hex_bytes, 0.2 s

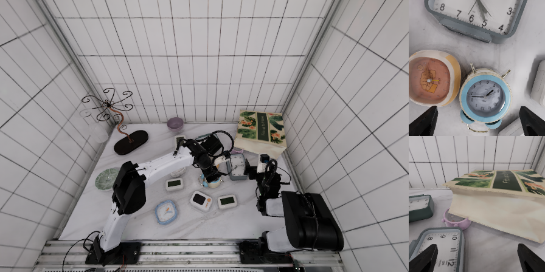R 261 686 420, -1 19 98, 100 -1 1, 93. L 38 707 377, 31 94 15, 40 1 -92, 93. Camera 800, 0 76 65, 100 0 0

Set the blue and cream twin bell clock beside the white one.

8008008008008008000007FD8088017FE8037F3000
